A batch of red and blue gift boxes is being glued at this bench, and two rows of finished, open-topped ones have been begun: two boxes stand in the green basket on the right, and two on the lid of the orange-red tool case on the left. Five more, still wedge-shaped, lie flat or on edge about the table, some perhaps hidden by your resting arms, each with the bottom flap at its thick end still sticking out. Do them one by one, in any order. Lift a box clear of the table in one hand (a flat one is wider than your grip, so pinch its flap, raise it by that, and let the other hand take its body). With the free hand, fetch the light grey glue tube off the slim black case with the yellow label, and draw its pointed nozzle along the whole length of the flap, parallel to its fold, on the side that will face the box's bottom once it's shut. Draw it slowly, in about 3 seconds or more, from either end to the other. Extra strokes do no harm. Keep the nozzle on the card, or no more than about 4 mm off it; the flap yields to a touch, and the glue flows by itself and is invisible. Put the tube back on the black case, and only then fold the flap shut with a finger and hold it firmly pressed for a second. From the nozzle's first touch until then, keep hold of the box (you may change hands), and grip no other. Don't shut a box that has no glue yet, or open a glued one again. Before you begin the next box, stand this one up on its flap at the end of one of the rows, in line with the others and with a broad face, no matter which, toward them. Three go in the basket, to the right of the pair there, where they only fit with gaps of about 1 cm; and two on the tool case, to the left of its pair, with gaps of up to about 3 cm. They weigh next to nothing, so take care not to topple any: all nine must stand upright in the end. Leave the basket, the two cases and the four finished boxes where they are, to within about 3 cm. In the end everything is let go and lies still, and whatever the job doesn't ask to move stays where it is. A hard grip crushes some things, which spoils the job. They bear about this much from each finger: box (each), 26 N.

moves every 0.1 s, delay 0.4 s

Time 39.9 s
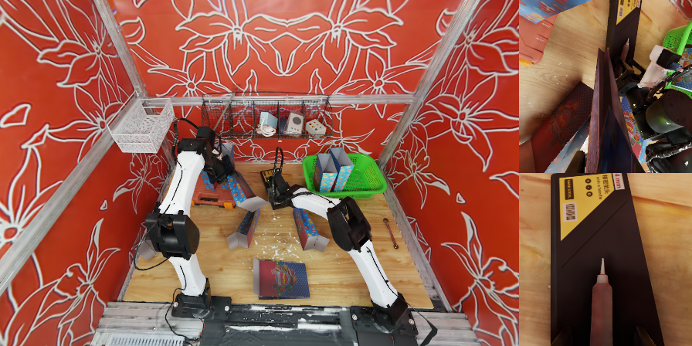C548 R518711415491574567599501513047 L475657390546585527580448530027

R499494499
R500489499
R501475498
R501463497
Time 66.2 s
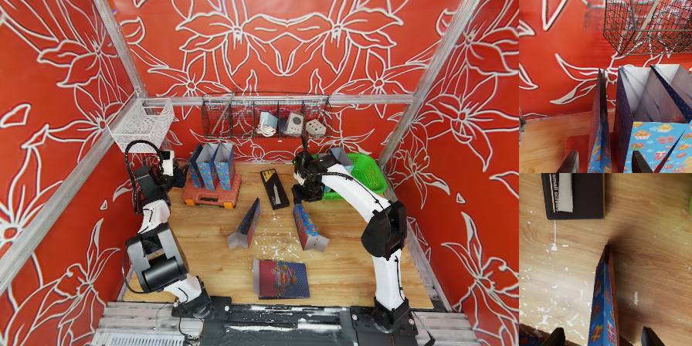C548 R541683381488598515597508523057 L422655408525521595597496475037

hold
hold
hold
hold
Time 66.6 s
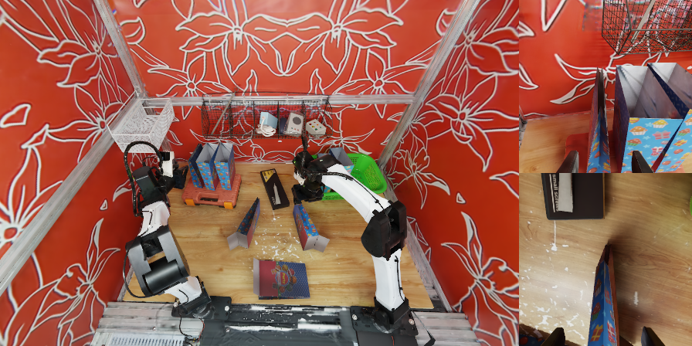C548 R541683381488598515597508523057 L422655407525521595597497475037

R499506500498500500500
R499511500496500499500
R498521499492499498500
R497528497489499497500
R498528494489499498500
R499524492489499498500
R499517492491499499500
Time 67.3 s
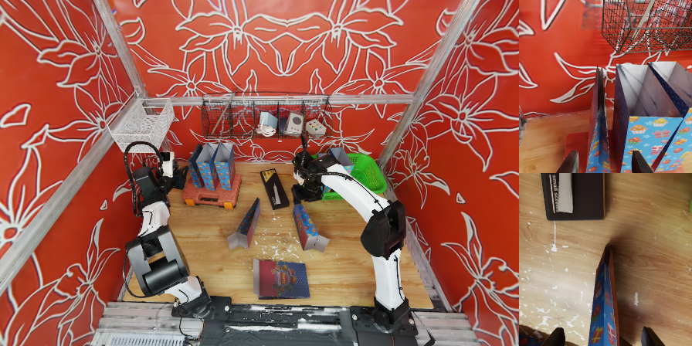C548 R540685382489598514597508523057 L422655406525521594597497475037

R499515492492498499500
R499514492492498500500
R499513493492498500500
R499512493492499500500
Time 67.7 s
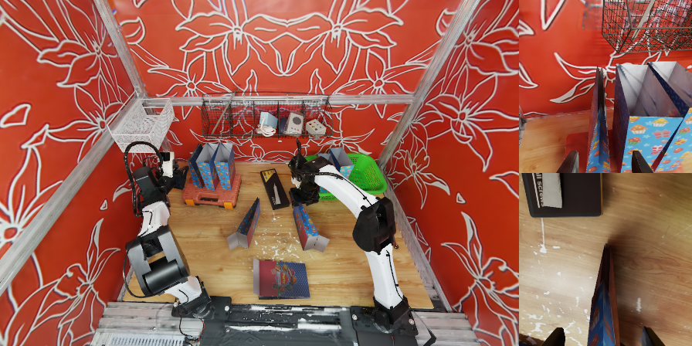C548 R540692382492599507597506523057 L422655406525521594597497475037

R500513493493499500500
R501512492493499499500
R501510493493499499500
R501509493494499499500
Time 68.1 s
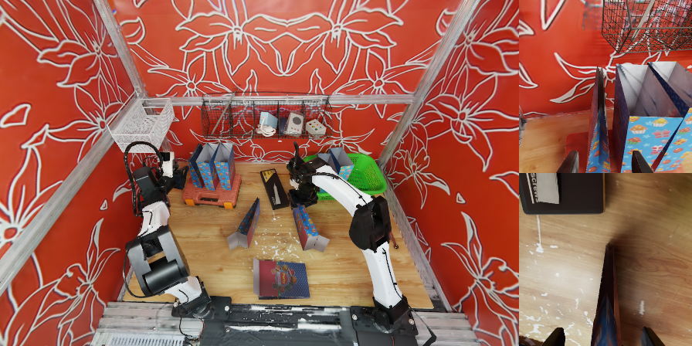C548 R539695382492600503597507524057 L422655406525521594597497475037

R501507493495499500500
R502505493495500500500
R502504493495500500500
R502504493495500500500
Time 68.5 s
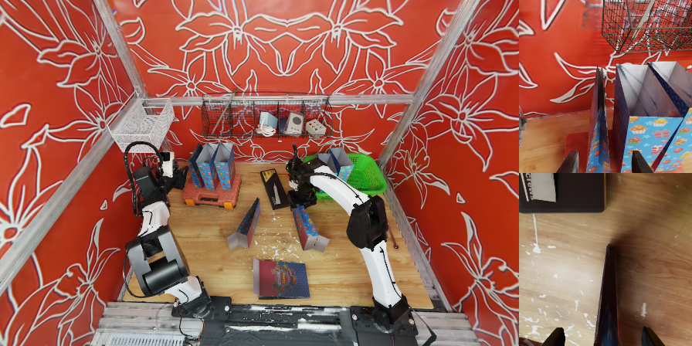C548 R539697382493600500597507524057 L422655406525521594597497475037

R501504494496500500500
R500503496
R500502498
hold
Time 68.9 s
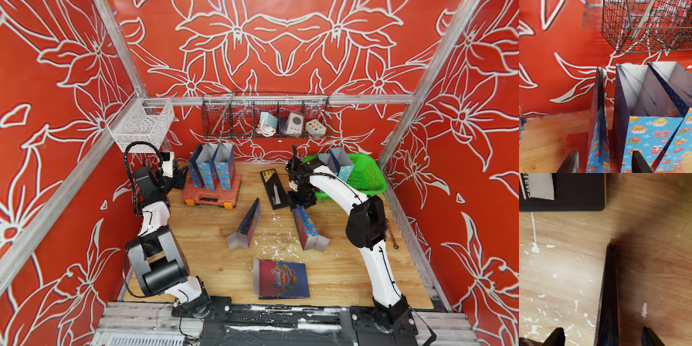C548 R539698381493600499597507524057 L422655406525521594597497475037

hold
R500500500500500500495
R500500500500500500495
R500500500500500500494
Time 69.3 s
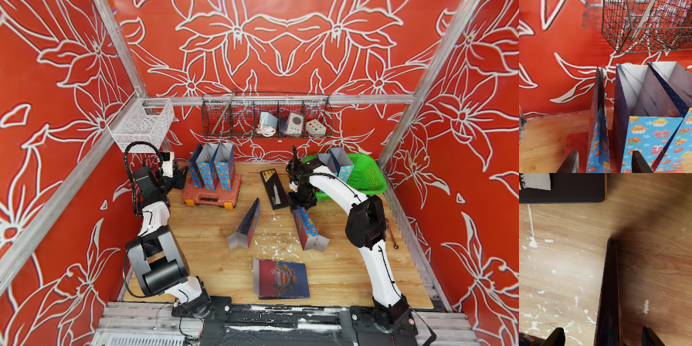C548 R539698380493600496597508524057 L422655406525521594597497475037

R500500500500500500494
R500500500500500500494
R500500500500500500494
R500500500500500500494
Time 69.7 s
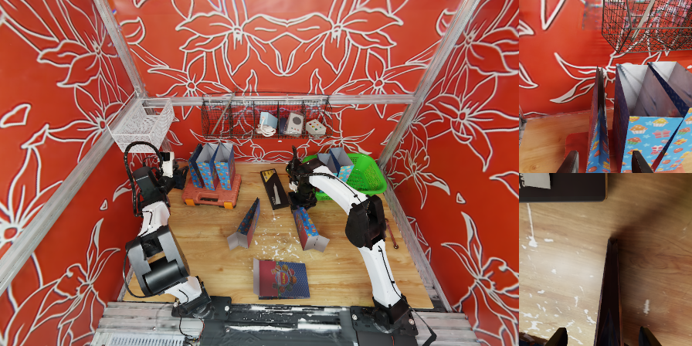C548 R539699380493600496597508524052 L422655406525521594597497475037

R500500500500500500494
R500500500500500500494
R500500500500500500494
R500500500500500500494
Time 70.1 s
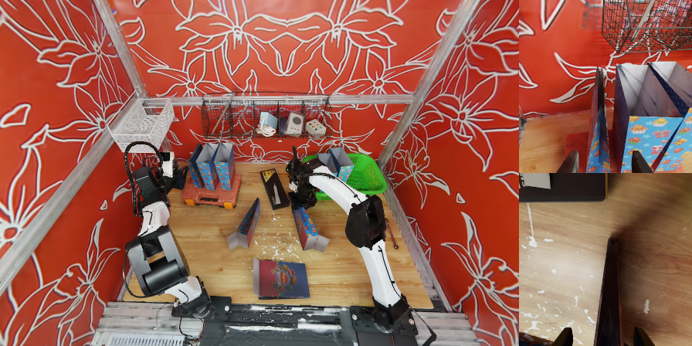C548 R539699380493600496597508524043 L422655406525521594597497475037

R500500500500500500494
R500500500500500500494
R500500500500500500494
R500500500500500500494
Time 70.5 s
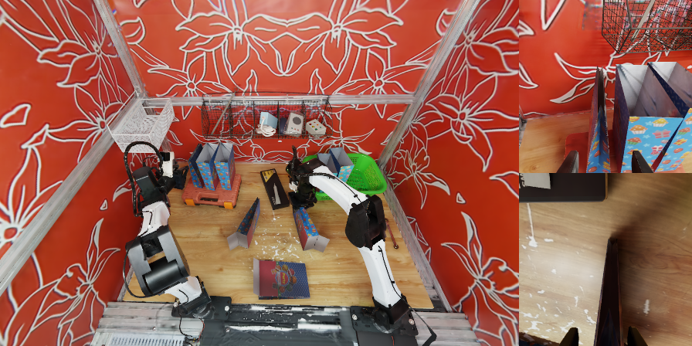C548 R539699380493600496597508524035 L422655406525521594597497475037

R500500500500500500494
R500500500500500500494
R500500500500500500494
R500500500500500500494
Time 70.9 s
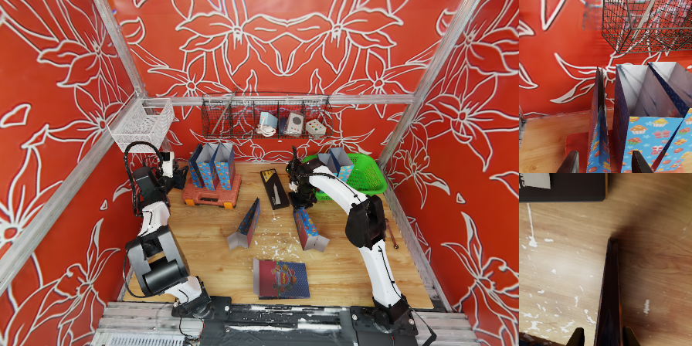C548 R539699380493600496597508524028 L422655406525521594597497475037

R500500500500500500495
R500500500500500500507
R500493500502500500500 L507503497498498500514
R500486500503500501500 L514506495496496500514
